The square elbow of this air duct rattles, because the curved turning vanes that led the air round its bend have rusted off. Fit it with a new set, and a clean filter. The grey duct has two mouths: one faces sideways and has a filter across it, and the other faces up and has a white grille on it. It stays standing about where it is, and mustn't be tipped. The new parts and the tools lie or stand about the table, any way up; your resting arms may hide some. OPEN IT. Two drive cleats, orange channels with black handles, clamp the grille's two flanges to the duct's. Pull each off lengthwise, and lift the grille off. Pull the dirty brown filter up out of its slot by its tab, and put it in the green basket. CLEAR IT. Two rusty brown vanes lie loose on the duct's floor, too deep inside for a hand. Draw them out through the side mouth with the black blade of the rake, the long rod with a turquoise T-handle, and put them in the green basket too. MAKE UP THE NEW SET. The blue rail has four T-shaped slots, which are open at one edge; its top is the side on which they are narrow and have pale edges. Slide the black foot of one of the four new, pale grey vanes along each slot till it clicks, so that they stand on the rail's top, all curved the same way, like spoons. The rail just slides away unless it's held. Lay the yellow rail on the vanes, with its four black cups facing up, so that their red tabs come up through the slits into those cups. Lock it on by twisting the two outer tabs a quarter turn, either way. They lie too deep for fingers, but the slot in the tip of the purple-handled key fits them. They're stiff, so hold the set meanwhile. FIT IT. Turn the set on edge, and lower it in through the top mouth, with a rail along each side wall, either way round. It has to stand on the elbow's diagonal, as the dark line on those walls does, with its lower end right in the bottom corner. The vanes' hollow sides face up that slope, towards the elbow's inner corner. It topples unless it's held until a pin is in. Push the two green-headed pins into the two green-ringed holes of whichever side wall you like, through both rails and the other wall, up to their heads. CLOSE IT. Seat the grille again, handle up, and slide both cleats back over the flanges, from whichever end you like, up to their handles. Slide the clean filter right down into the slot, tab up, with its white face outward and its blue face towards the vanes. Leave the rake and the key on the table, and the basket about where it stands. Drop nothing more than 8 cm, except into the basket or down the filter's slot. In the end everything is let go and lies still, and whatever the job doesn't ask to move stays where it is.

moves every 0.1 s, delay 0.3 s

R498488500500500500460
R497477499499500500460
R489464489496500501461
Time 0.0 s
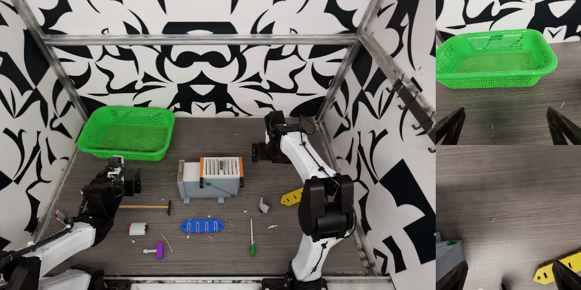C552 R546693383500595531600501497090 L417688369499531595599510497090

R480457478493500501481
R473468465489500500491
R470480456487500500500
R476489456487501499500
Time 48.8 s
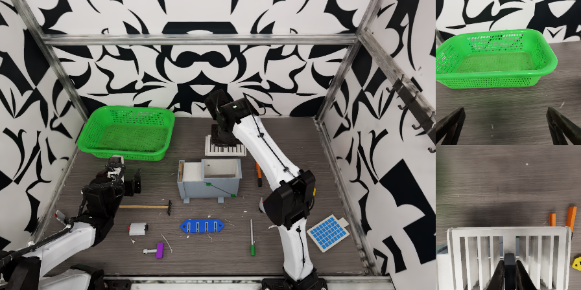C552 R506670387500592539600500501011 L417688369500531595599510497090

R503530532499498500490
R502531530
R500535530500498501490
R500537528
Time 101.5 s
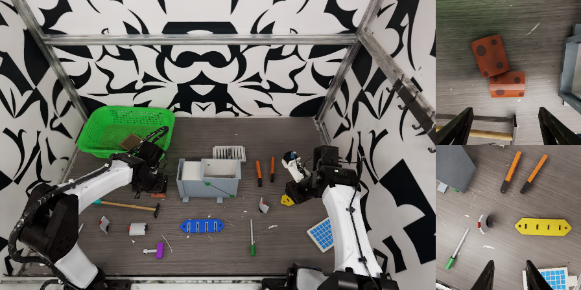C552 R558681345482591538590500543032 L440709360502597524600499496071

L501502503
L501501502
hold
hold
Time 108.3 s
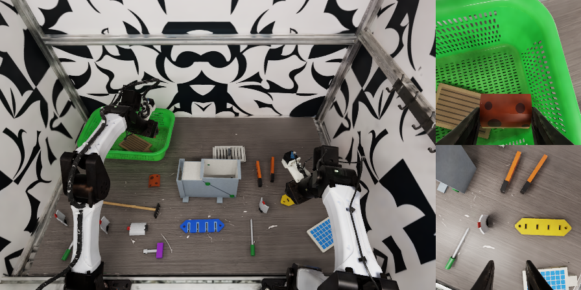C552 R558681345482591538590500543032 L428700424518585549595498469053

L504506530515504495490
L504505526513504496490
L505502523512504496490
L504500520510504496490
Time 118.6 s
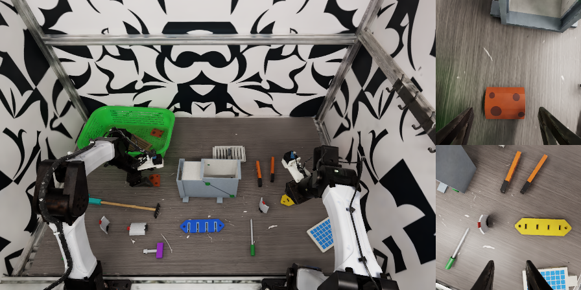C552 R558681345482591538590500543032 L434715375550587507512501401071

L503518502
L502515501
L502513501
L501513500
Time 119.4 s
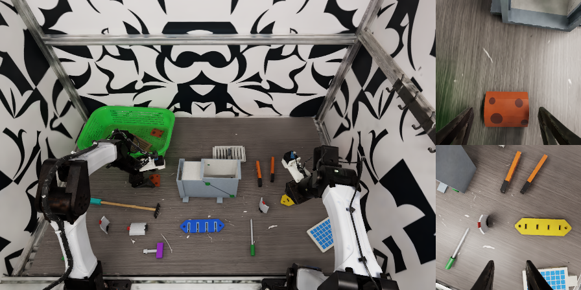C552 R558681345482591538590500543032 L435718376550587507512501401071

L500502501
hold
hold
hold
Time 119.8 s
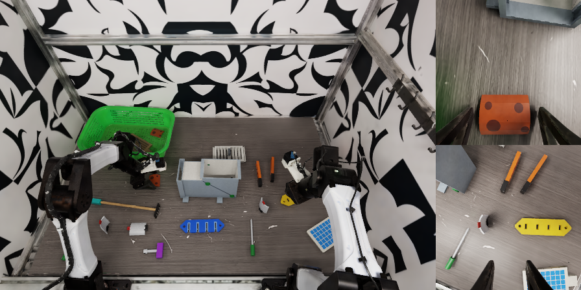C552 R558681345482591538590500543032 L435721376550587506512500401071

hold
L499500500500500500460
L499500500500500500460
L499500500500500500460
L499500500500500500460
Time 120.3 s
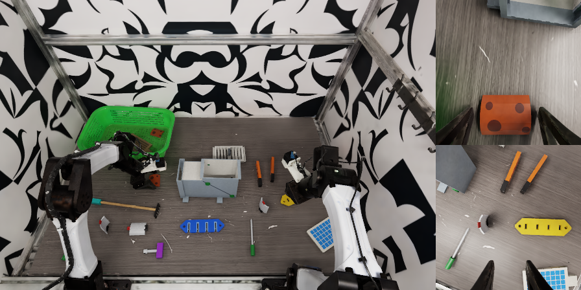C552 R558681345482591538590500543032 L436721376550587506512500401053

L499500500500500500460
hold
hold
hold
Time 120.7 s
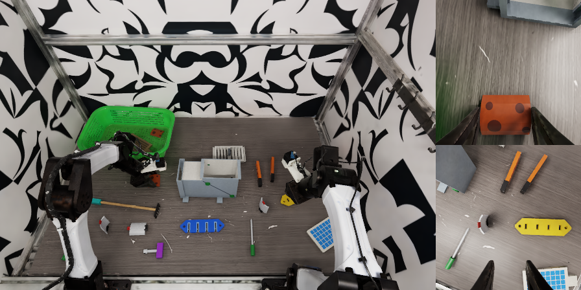C552 R558681345482591538590500543032 L436721376550587506512500401053

hold
L499489500499499500490
L499478499498498501490
L493458500495494503490
L488440504494490504490
L483428509493485503490
L479423509492481502490
L474429514492476501490
L472437518492474499490
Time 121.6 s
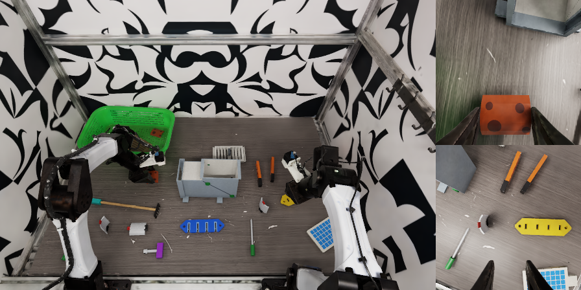C552 R558681345482591538590500543032 L435713378547588503516495401053

L475456522493475498490
L477475526494476498490
L482490522494480498490
L486495527497482498490
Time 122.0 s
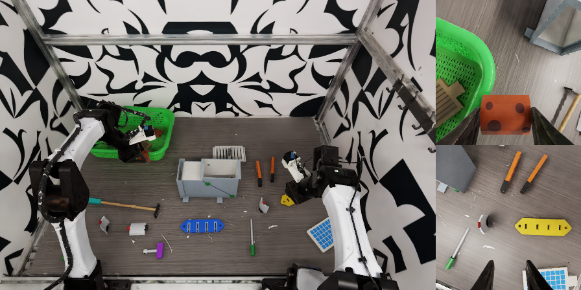C552 R558681345482591538590500543032 L427688389546588514539495408053

L487495535501482498490
L486494540504482498490
L489499544506483498490
L492502547508484499490
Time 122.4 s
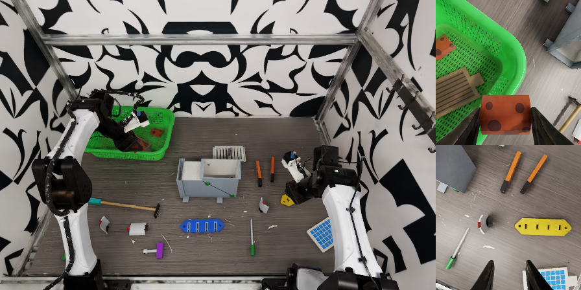C552 R558681345482591538590500543032 L423687397545588519554490417053

L496504549509485499490
L500506550511486499490
L503507551512488499490
L505506551513489499490
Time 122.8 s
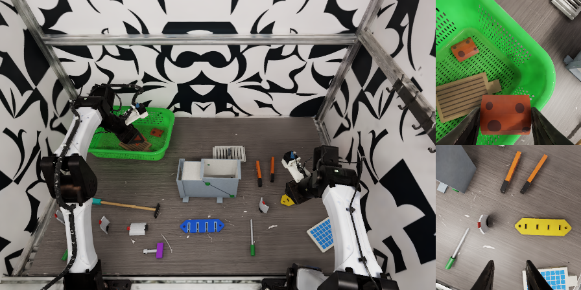C552 R558681345482591538590500543032 L421690407543586526564491424053

L510508551515491499490
L513510549515491498490
L513511547515492497490
L511516543513493496490
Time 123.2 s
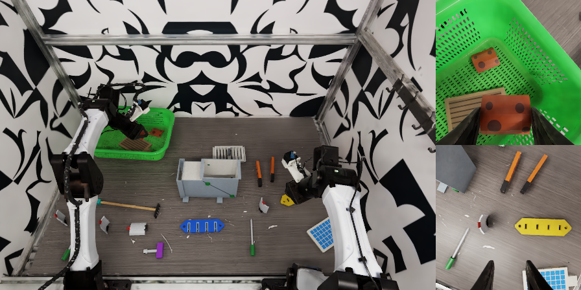C552 R558681345482591538590500543032 L422696420540584536573494432053

L509520536511495496490
L506518530510496497490
L506512526510497497490
L507505523510498497490
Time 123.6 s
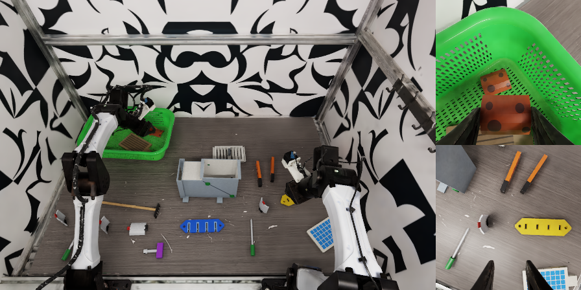C552 R558681345482591538590500543032 L426702431540579546577499436053

L505503520509499497490
L504503516507499497490
L503504513506499497490
L503504511505500497490
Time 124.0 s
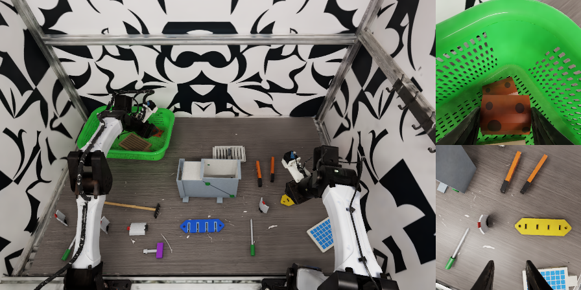C552 R558681345482591538590500543032 L427709436540576551579500438053

L503504511505500496490
L502504511506500496490
L502501510505500497490
L503498508505501497490
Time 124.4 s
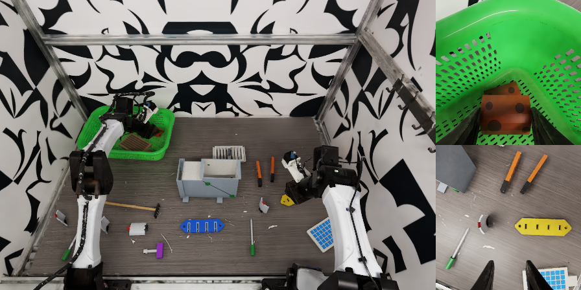C552 R558681345482591538590500543032 L427712438541575553579500439053

L503493509505501497490
L503491509505501498490
L503492508505501498490
L503491508505501498490
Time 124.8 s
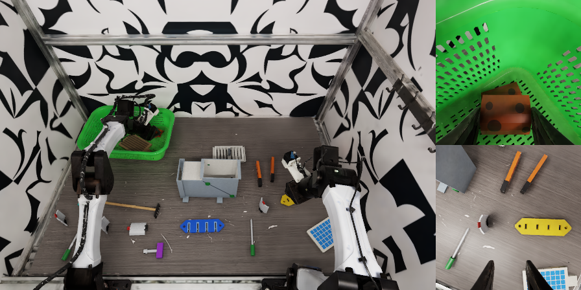C552 R558681345482591538590500543032 L427715438541574553579499439053

L502490508505500498490
L502492506504500499490
L501494504
L500496502
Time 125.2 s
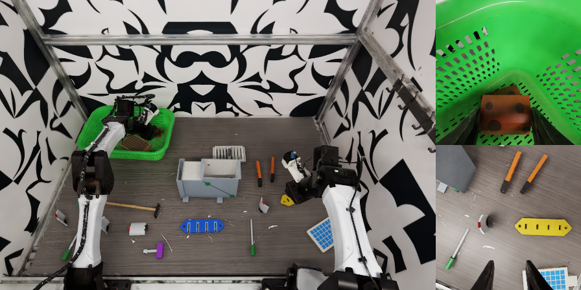C552 R558681345482591538590500543032 L428714439543573554579500438053

L500497501
L500498500
L500498500
L499498500
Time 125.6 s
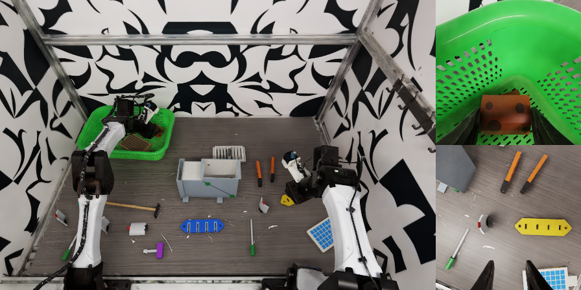C552 R558681345482591538590500543032 L428713440543571556579501438053

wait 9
L500499499500500500519
L500499499500500500519
L500499499500500500517
hold
hold
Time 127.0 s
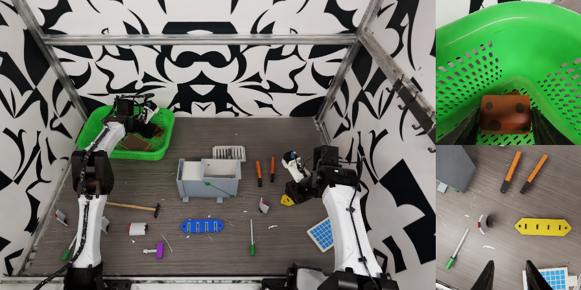C552 R558681345482591538590500543032 L428713440543571556579501438070

hold
hold
hold
hold
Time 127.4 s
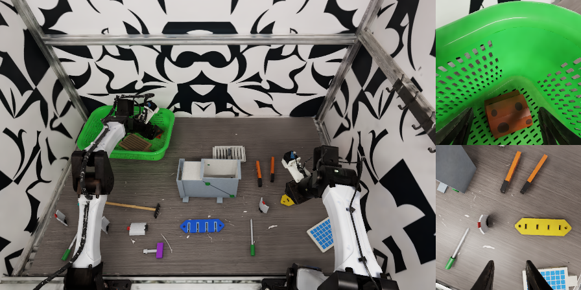C552 R558681345482591538590500543032 L428713440543571556579501438071

hold
L498488492497500500507
L496475485495501501507
L490459470494503504500
L485443461494505506500
L479439451496507509500
L474449443495509512500
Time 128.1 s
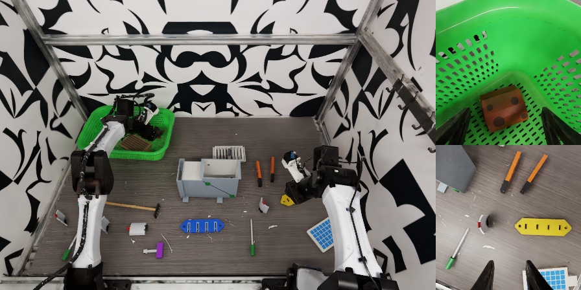C552 R558681345482591538590500543032 L428712436543574551578497438077

L474473441493510512500
L476489446492510513500
L478499449492510513500
L483503464493508510500
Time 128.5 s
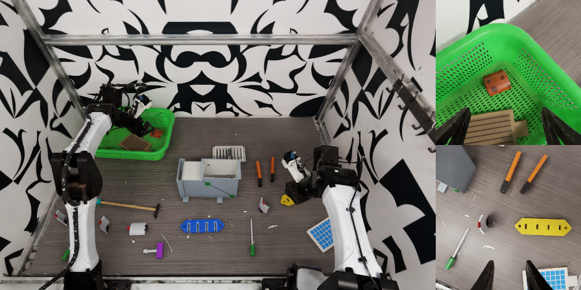C552 R558681345482591538590500543032 L423689422541577548573503432077

L483500464495508510500
L481497462496509510500
L479496454496510511500
L482495466497507509500
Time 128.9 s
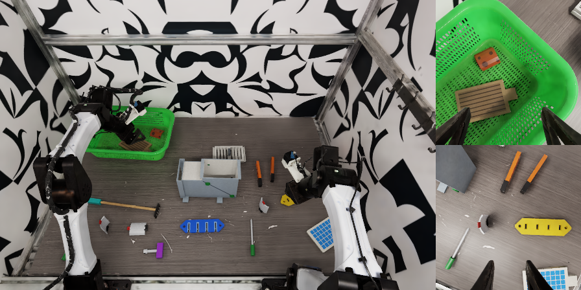C552 R558681345482591538590500543032 L419688411539583541567505426077

L483497465497508509500
L484501462496509509500
L482505452495510510500
L484502464496508508500
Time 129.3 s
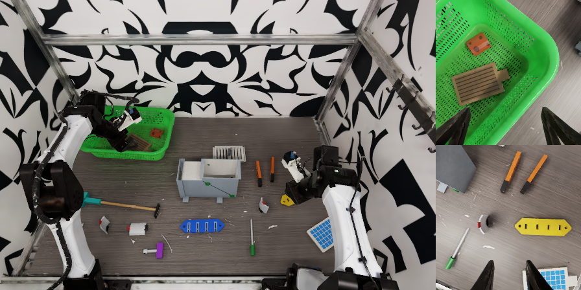C552 R558681345482591538590500543032 L415686400535586537561509421077

L485502464497509508500
L485505462496510508500
L484509452494511509500
L486506464495508507500
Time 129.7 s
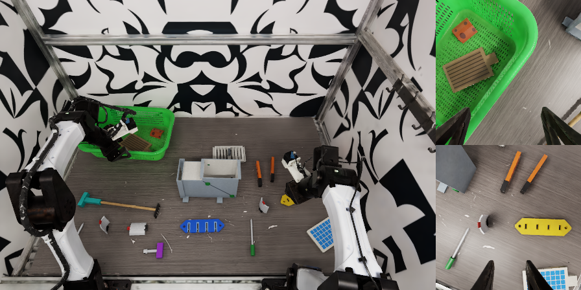C552 R558681345482591538590500543032 L412685388532589532552512416077

L487505464496508507500
L488509461495509507500
L486512452493511508500
L488508464495508506500
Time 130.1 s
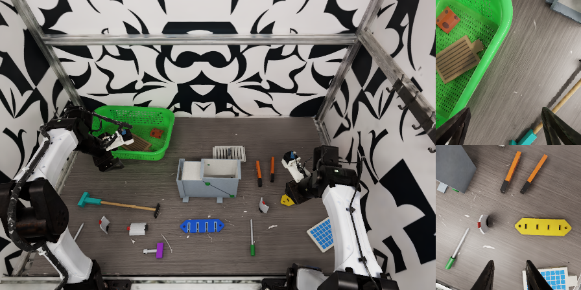C552 R558681345482591538590500543032 L409685377529591528544513411077

L489509463495509506500
L490512459494509506500
L489515451492511507500
L490510463494508505500
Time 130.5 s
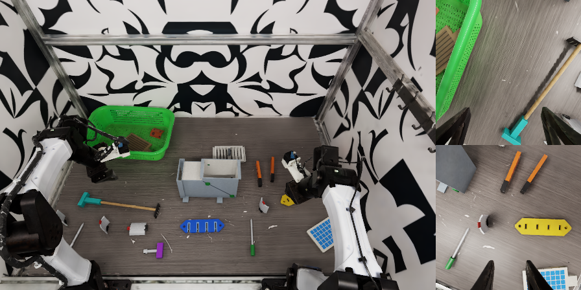C552 R558681345482591538590500543032 L407687367527593524537513408077

L491511463493509505500
L491514459493509505500
L491518450491510505500
L492513460492508504500
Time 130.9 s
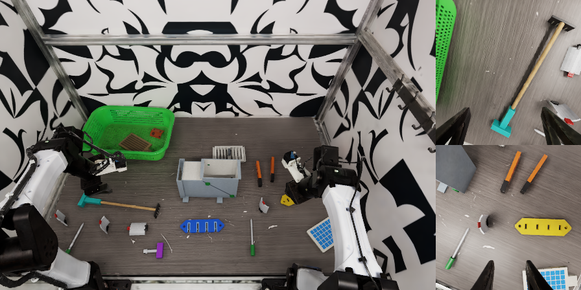C552 R558681345482591538590500543032 L405690355524595520527513405077

L493512463492508504500
L494513464492507504500
L494516461491507503500
L494513464491506503500
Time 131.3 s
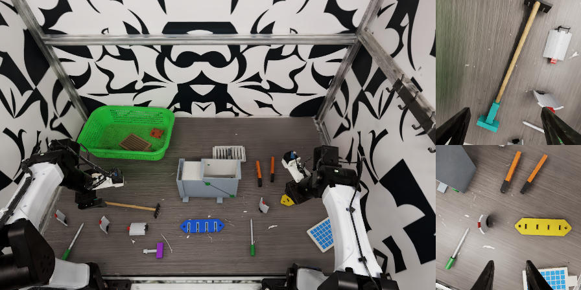C552 R558681345482591538590500543032 L403693345522596515520511403077

L495510471492505502500
L496509474492504502500
L496509476492503502500
L496508477492502501500
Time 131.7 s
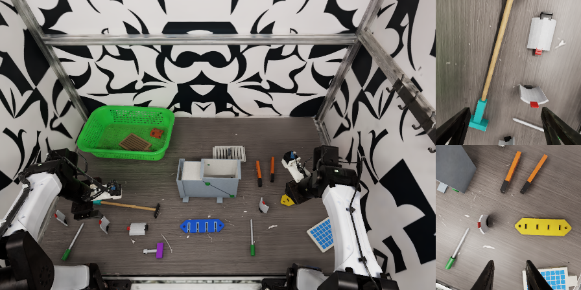C552 R558681345482591538590500543032 L402697336520597511514508401077

L496508478492501501500
L497507479492501501500
L497507479492501501500
L497507479492501500500
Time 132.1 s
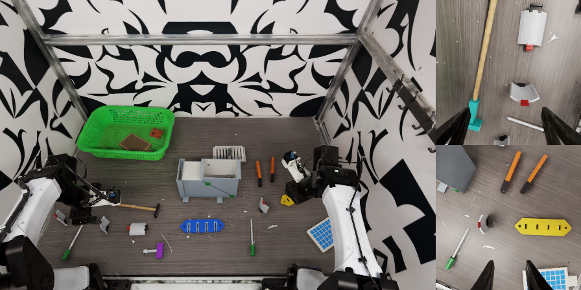C552 R558681345482591538590500543032 L401698333518598509512507401077

L498506481492501500500
L499504483492501500500
L499503485493501500500
L500503486493501500500
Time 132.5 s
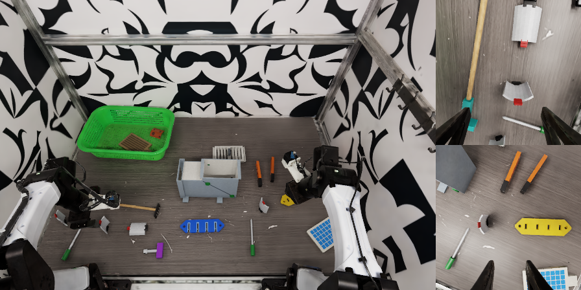C552 R558681345482591538590500543032 L400700330518598508512506401077

L500503486493500500500
L500504486493500500500
L500503488494500500500
L499502492495500500500
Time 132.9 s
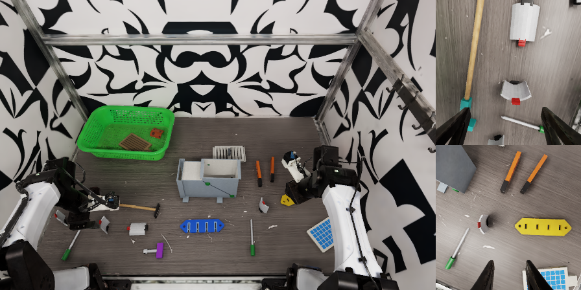C552 R558681345482591538590500543032 L400700330517598508511506401077

L499501496
hold
hold
hold
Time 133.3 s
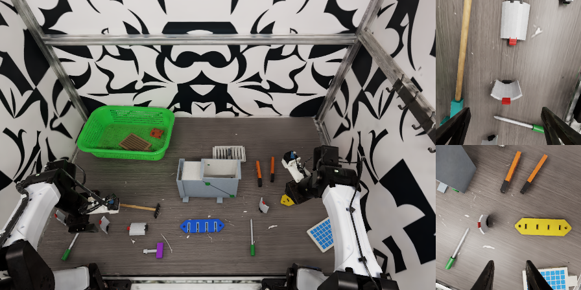C552 R558681345482591538590500543032 L400700327517598503511501401077

L500500502
L500500502
L500499502
L500499502
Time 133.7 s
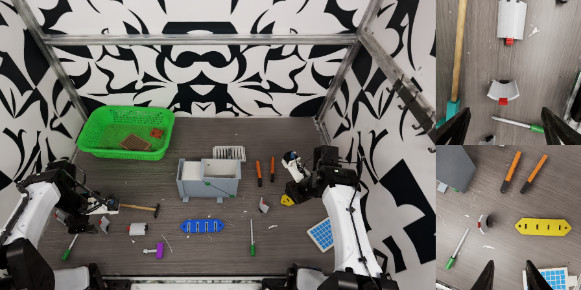C552 R558681345482591538590500543032 L400700326517598501511499401077

L500499502
L500499502
L500499502
L500499502
L500499502
L500499502
L500499502
L500499502
L500499502
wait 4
L502508502501501499500
L503515502
L503515501
L505518498
L505518498499501499500
L506519497
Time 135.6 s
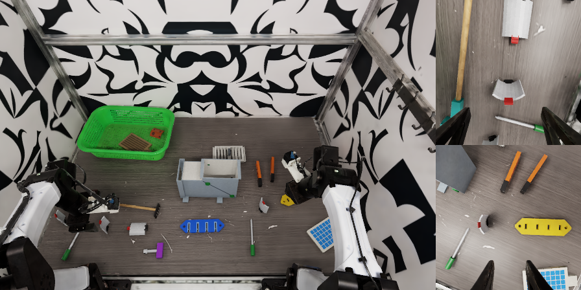C552 R558681345482591538590500543032 L400702328517599503511501401077

L505516496
L504514496
L504513496
L505514495
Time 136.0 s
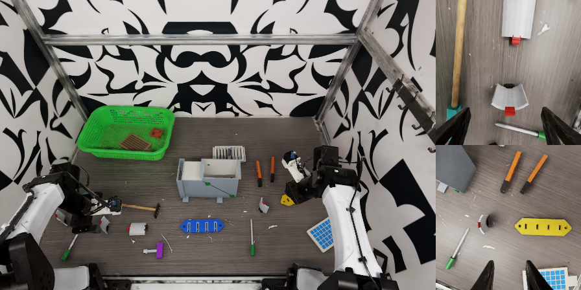C552 R558681345482591538590500543032 L400706328517599503510501400077

L505515495
L505514495
L504511495
L504508494
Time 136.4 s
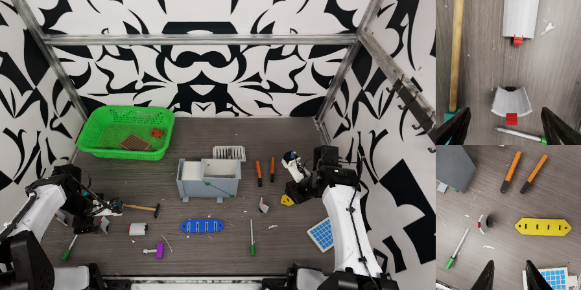C552 R558681345482591538590500543032 L400708329516599504510502400077

L504507494
L505507493
L505507493
L505506492
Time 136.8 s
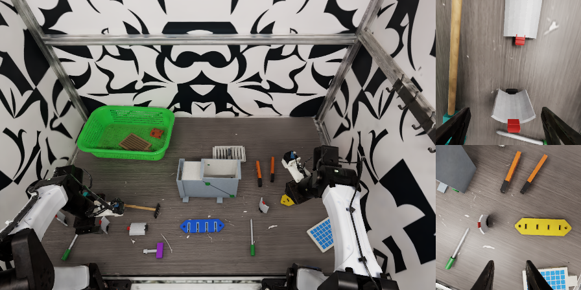C552 R558681345482591538590500543032 L400710329516599504510503401077

L504505494
L503502497
L502501499
hold
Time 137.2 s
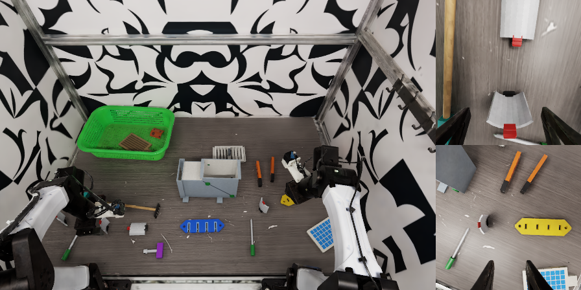C552 R558681345482591538590500543032 L401711328517599502510501401077

hold
hold
hold
hold
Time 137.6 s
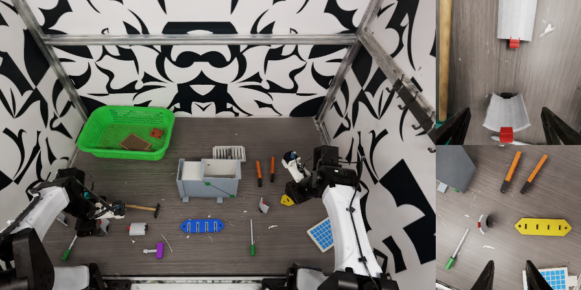C552 R558681345482591538590500543032 L401711327517598502510500401077

L500500500500500500460
L500500500500500500460
L500500500500500500460
L500500500500500500460
